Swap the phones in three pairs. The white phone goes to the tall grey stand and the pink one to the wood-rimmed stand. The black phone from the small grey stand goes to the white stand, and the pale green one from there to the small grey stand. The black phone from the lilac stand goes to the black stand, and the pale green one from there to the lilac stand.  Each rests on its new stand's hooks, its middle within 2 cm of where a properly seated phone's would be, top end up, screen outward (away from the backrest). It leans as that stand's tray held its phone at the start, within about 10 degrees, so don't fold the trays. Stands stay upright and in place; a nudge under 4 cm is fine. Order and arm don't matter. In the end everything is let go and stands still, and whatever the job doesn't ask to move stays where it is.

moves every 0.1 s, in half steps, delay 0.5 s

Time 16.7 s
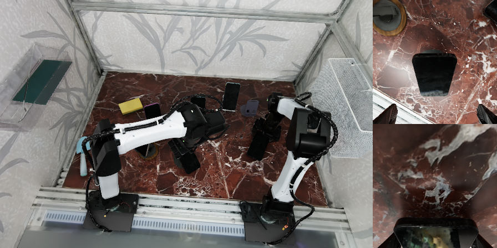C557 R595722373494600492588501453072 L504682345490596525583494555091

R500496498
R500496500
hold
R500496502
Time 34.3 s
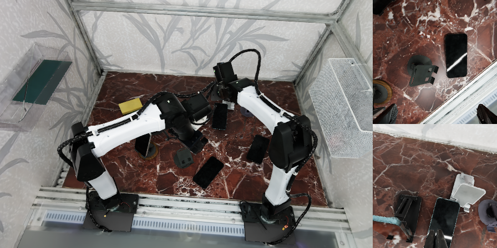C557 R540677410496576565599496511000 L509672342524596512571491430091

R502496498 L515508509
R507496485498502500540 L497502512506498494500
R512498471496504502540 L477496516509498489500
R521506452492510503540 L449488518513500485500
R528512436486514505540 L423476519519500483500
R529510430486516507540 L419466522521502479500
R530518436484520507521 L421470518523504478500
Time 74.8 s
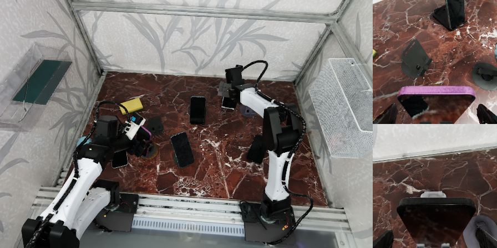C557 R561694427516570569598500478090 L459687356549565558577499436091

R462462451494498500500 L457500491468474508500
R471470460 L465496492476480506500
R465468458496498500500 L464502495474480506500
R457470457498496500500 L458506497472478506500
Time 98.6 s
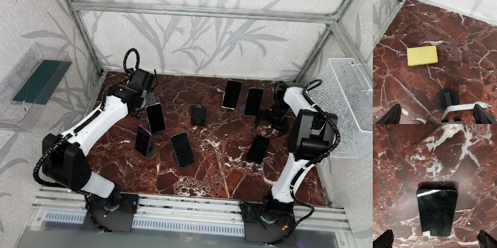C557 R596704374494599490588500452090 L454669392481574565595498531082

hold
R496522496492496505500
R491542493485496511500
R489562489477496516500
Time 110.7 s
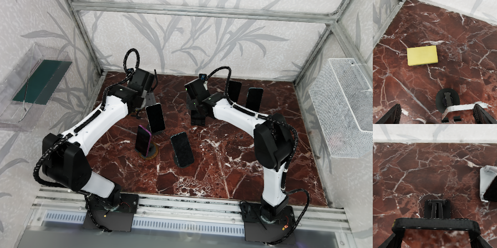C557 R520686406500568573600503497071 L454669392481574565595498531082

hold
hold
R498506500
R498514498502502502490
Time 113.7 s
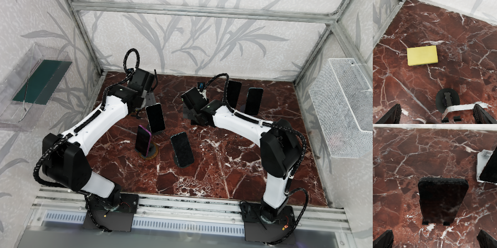C557 R519686393502572570600500497090 L454669392481574565595498531082

R502498498
hold
hold
hold
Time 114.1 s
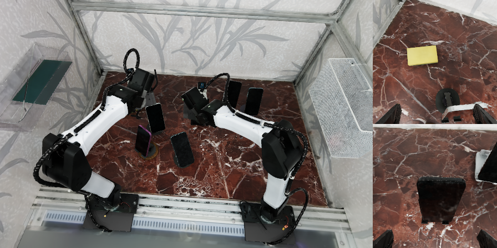C557 R519684392502571570600501496090 L454669392481574565595498531082

hold
hold
hold
hold
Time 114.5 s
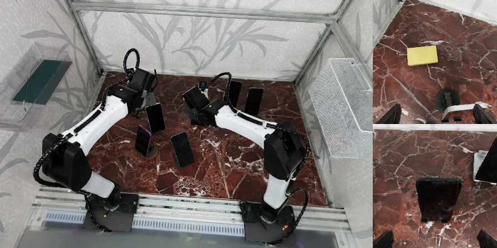C557 R520683392502571570600501496090 L454669392481574565595498531082

hold
hold
hold
hold
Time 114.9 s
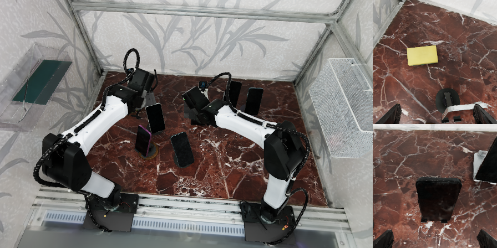C557 R520683391502572570600501496090 L454669392481574565595498531082

hold
hold
hold
hold
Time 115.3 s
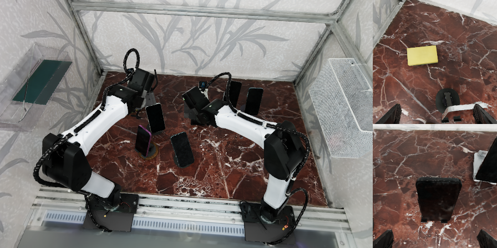C557 R520683391502572570600501496090 L454669392481574565595498531082

done
